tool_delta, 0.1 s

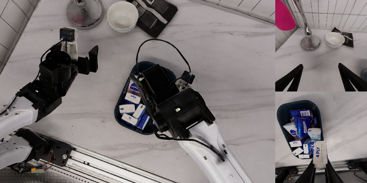R 78 593 71, 4 99 13, 85 3 -52, 18. L -183 626 290, 20 46 87, 98 -2 -21, 90. Camera 751, 0 98 22, 100 0 0

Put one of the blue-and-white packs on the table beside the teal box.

R507516487500514501496 L501512478503491501500
